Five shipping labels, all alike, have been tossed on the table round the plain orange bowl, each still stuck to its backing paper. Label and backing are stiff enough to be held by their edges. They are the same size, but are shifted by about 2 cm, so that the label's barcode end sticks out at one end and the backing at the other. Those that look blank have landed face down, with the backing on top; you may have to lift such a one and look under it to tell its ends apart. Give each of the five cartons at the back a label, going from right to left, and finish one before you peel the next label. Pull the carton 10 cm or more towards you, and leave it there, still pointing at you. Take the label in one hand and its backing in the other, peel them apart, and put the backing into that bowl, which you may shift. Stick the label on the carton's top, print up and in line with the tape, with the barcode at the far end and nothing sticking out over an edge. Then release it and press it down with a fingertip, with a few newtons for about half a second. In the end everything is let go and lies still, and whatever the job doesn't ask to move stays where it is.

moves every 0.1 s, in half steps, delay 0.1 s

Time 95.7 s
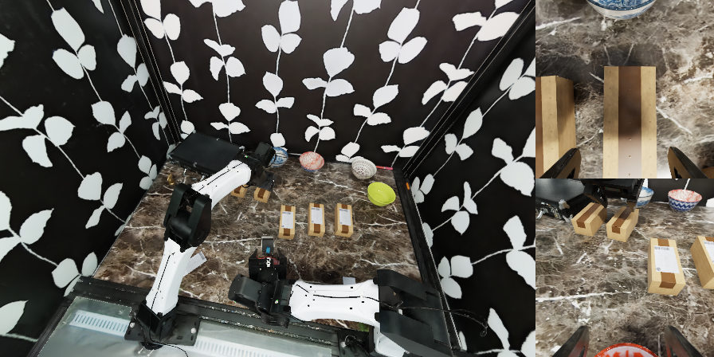C550 R510676323499543590600499502060 L505684398515587546595500469074

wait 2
L502522500
L506544501
L508572501
L510592500
L510570500
L511536504503502495500
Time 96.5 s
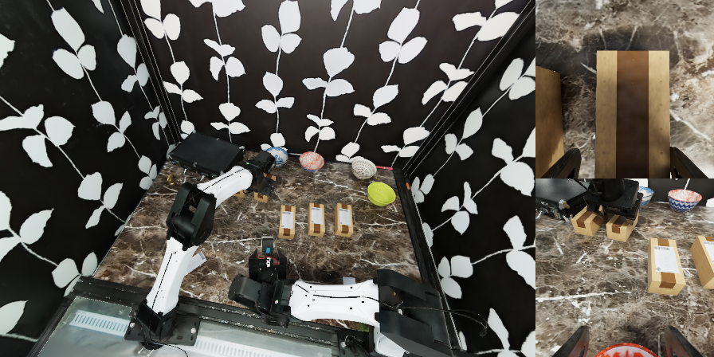C550 R510676323499543590600499502060 L505697396513589543595501469074

L512502510507502495500
L512486510509502495474
L509486505505502495474
L506486483504498497486
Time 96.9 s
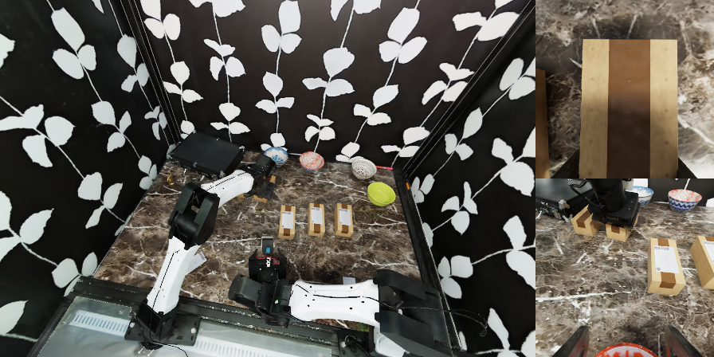C550 R510676323499543590600499502060 L505698397514588545595501469057

L502484461504496497492
L502484433504494497492
L502484407500494498492
L503482398500492498490
